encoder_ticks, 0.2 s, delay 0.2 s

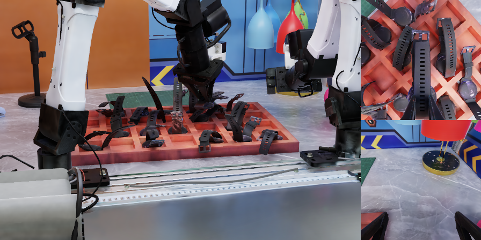R joints 4 89 19 46 11 3, 374 -317 82, 91 -15 -40, -14 -99 4, 96. L joints -60 102 75 -39 -6 -13, 228 -48 103, 30 -29 -91, -70 -71 -1, 19. Camera -1071 299 471, 93 -21 -30, -22 -98 0
2088,3060,2266,2570,2173,2079,96,1364,3213,2906,1610,1979,1895,19

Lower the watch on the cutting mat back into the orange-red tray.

2088,3060,2266,2570,2173,2079,96,1352,3220,2856,1681,1964,1882,14
